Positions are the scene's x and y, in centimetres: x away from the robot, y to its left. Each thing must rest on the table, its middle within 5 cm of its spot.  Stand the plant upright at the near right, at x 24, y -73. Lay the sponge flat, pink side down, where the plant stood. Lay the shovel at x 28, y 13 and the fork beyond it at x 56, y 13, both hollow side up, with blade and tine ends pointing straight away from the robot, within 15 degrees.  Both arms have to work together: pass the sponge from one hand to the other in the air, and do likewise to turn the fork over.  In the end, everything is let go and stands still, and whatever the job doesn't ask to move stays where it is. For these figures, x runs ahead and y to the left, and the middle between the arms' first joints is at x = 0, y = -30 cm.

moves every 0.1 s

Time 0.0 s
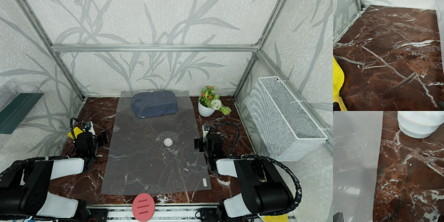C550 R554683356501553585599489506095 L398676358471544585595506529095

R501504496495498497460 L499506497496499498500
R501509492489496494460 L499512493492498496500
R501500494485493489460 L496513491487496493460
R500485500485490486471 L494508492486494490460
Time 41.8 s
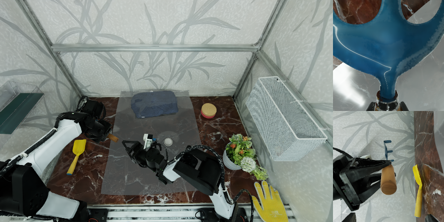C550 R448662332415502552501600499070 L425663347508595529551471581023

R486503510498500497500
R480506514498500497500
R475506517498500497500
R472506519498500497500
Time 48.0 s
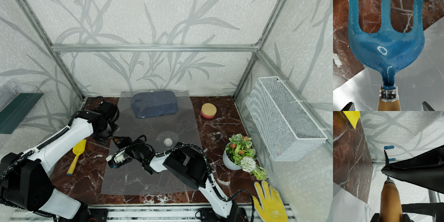C550 R432663341415503552497400502024 L423664347479593530552485584066

R500496499
R500497499
R501497500
R501498500
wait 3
R500498500
R500497500
R500497500
R500497500
R500497500
R500498500
R500498500
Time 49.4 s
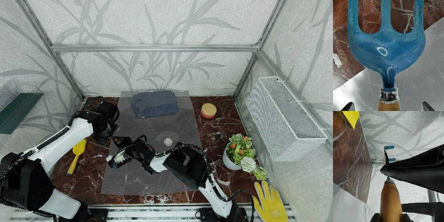C550 R432663341414503552498400501024 L423664347479593530552485584066

R500498500 L500500500500500501460
R500498500 L500500500500500501460
R500498500 L500500500500500500460
R500498501 L501500500500500500473
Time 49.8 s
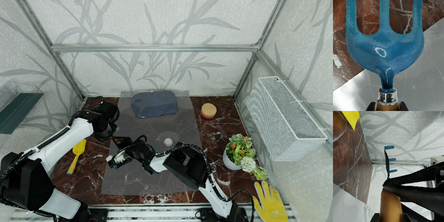C550 R432663341414503551498400501024 L423664347479593530552485584023

R500498501 L501500500500500500478
R500498501 L501500500500500500478
L501500500500500500478
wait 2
R500498500
R500497500
R503496498501500501537 L500500501500502500490
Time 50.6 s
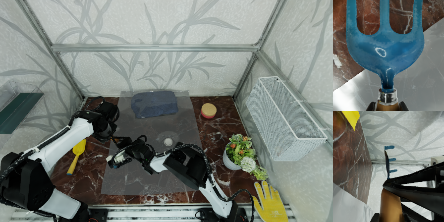C550 R432663341414503551497400502024 L423664347479593530552485584023

R506494496501500502537 L500500502500503500490
R516494490501500502530 L494501509500507500490
R524500486 L487501513499511500490
R536502478 L475506524497519501490
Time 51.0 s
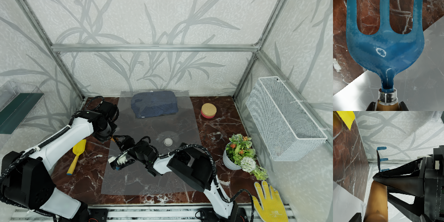C550 R438659337414500551500400500059 L421665349479593529556487582023

R544502474499500499500 L465509535496525502490
R546503473499500498535 L457513546496533502490
R543502475499500498535 L456513556497540502490
R532504482499501498519 L455513561499546501490
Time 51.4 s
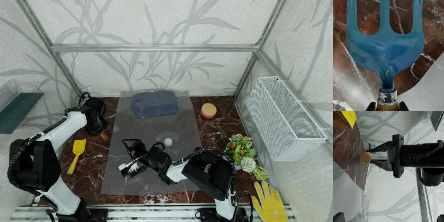C550 R452655328414500551500400500093 L406674360483596523574497568023

R524508487499501497500 L455513563500550502490
R513513495498501497500 L455513563502551502490
R507517498498500496500 L454513563504550502490
R503518501497500496500 L457514561507545502490
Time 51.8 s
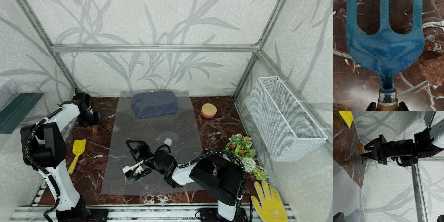C550 R456653326414498551502400499094 L389682377491597524594500533023

R502519501497500495500 L458514558508540503490
R502519501497501495500 L467515548508531502490
R502519501497501495500 L474515542508524501490
R502518501497501496500 L485512529507516500490
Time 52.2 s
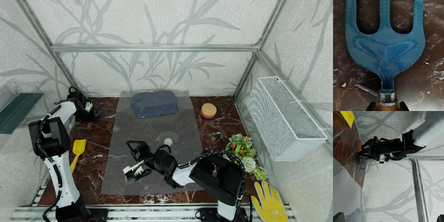C550 R456654326414498551501400499094 L377691390496596528600502508023

R501516501498500496500 L492509522506511499490
R500515502498500496500 L497507512504507499490
R500513501498500497500 L498506507503505498490
R499512500498500497500 L499505504502504498490
